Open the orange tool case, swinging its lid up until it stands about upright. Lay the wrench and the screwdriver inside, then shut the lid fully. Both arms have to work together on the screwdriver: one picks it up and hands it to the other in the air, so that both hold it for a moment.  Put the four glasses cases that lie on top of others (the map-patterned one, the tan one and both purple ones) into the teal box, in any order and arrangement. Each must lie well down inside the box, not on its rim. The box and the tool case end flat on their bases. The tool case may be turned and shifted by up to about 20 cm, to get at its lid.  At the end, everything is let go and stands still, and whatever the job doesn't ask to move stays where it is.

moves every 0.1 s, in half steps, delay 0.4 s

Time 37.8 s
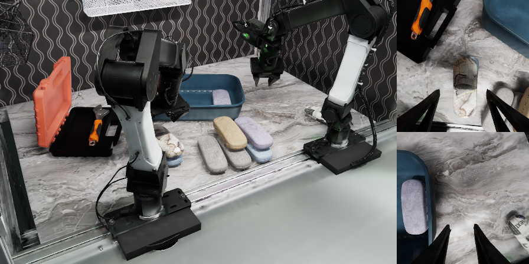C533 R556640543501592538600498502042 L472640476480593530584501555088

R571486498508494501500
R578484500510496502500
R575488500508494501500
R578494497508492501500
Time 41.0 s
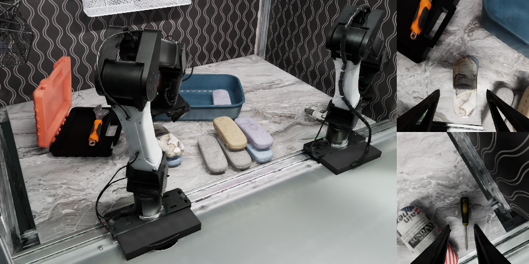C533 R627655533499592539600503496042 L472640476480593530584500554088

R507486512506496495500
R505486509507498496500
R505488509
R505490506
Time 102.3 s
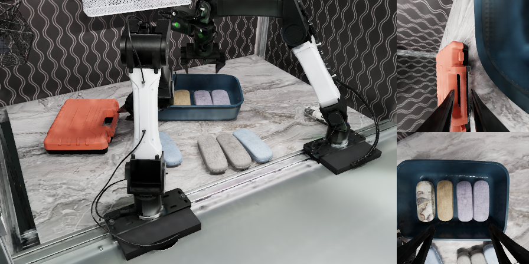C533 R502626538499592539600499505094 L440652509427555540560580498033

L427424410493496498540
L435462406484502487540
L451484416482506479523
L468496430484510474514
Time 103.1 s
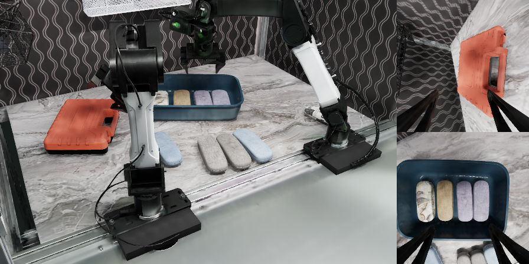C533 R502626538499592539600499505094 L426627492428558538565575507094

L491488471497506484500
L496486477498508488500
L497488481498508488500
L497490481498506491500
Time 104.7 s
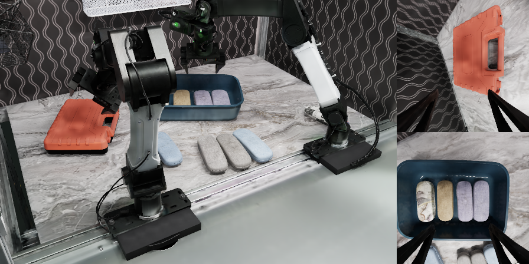C533 R502626538499592539600500505094 L422627483445574538580560500094

hold
hold
hold
hold
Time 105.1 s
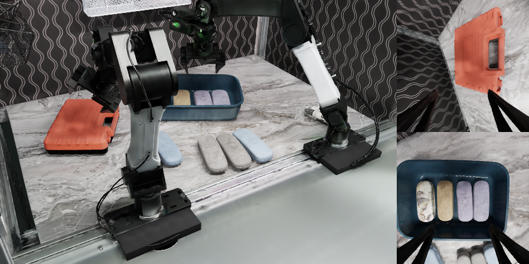C533 R502626538499592539600500505094 L421626482444573539580561500094

hold
hold
hold
hold
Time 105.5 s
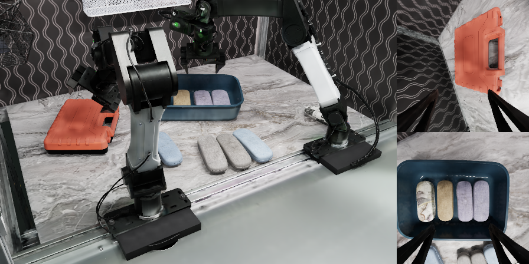C533 R502626538499592539600500505094 L421626482444573539580561500094

hold
hold
hold
hold
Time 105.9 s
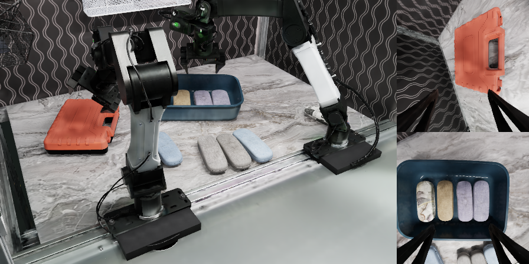C533 R502626538499592539600500505094 L421626482444573539580561500094

done
